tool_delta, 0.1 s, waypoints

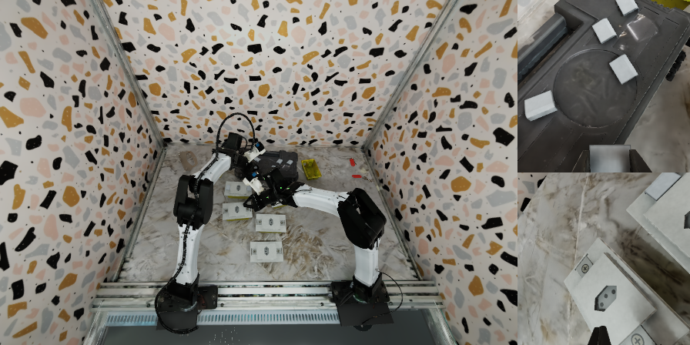R -28 786 437, -78 63 5, 49 56 67, 0. L 10 773 630, 62 71 35, 51 -3 -86, 26. Camera 882, 2 79 61, 100 -3 0

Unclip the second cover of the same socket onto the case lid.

R505492490503501498500 L518481547511504497495
